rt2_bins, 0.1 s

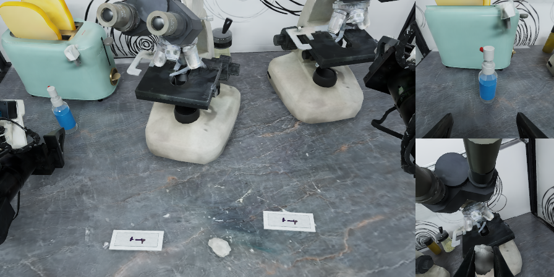R 387 -303 256, 99 -11 -1, -11 -95 -31, 23. L 393 327 76, 97 -7 -23, -7 -100 1, 72. Camera -59 3 553, 66 -1 -75, -4 -100 -2

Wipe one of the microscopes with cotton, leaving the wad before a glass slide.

0 127 141 127 119 134 128 214 128 128 128 128 128 128 61
